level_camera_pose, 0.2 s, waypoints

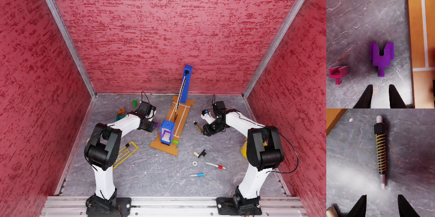R 281 837 509, -19 96 19, 89 9 44, 44. L -77 837 548, 18 90 40, 91 0 -42, 23. Camera 893, 1 77 64, 100 -1 0
R570709377481596519589509544044 L481709387518590540591500458023

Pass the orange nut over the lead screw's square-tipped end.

R567709382490598517590502543030 L475708390520589540589501455047
